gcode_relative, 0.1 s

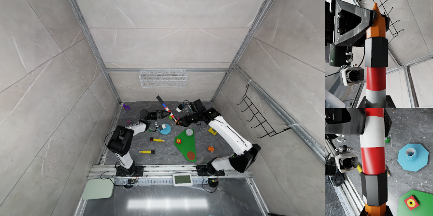R 258 -56 293, 15 69 -71, 68 -59 -44, 19. L 323 8 320, 2 -98 18, 56 -13 -82, 20. Camera -122 65 910, 65 -1 -76, -1 -100 0

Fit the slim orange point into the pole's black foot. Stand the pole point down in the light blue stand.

T1 G91 G1 X0.6 Y-0.3 Z-0.5 A2.9 B2.3 C1.5 S0.0
T2 G91 G1 X-0.2 Y1.2 Z-0.5 A0.4 B-0.3 C-0.9 S0.0
